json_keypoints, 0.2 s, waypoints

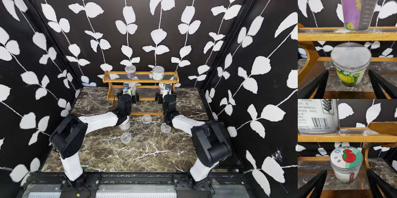R 492 -173 217, 99 0 -12, 0 -100 -1, 92. L 496 72 212, 99 3 -14, 3 -100 0, 93. Camera -54 -59 797, 64 -1 -77, 0 -100 1
{"right": {"points": [373.2, -173.1, 232.2, 492.4, -117.1, 217.9, 492.2, -229.4, 217.1]}, "left": {"points": [376.9, 68.2, 228.7, 497.4, 15.4, 212.0, 494.0, 128.2, 212.4]}}

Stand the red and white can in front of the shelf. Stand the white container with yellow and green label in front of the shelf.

{"right": {"points": [394.3, -172.6, 223.6, 512.8, -115.3, 205.6, 513.3, -228.9, 205.9]}, "left": {"points": [394.6, 66.6, 227.3, 513.0, 9.5, 208.9, 513.6, 123.1, 210.5]}}
